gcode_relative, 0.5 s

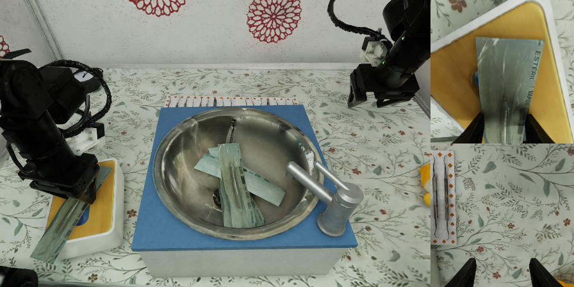R 417 -308 120, 33 -1 -94, -1 -100 1, 59. L 193 280 73, -1 0 -100, -20 -98 0, 42. Camera -71 13 486, 70 3 -72, 3 -100 -2

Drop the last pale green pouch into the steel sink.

T1 G91 G1 X0.0 Y0.0 Z0.0 A0.0 B0.0 C0.0 S60.3
T2 G91 G1 X-0.3 Y0.1 Z16.9 A0.0 B0.0 C0.0 S36.6
